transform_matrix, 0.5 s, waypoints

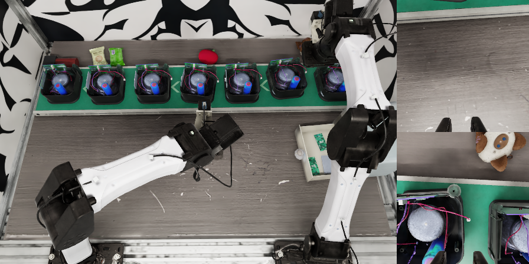R 536 -346 155, 39 -1 -92, 4 -100 3, 21. L 288 -20 128, 48 -3 -88, -7 -100 0, 16. Camera -17 -20 881, 41 2 -91, -1 -100 -2
right matrix: 0.919 0.040 0.392 0.536 0.048 -0.999 -0.010 -0.346 0.391 0.028 -0.920 0.155; gripper: 0.021
left matrix: 0.875 -0.067 0.479 0.288 -0.061 -0.998 -0.028 -0.020 0.480 -0.004 -0.877 0.128; gripper: 0.016

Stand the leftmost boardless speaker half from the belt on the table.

right matrix: 0.935 0.059 0.350 0.532 0.057 -0.998 0.015 -0.351 0.351 0.006 -0.936 0.142; gripper: 0.022
left matrix: 0.872 -0.057 0.486 0.287 -0.053 -0.998 -0.023 -0.019 0.486 -0.006 -0.874 0.128; gripper: 0.017
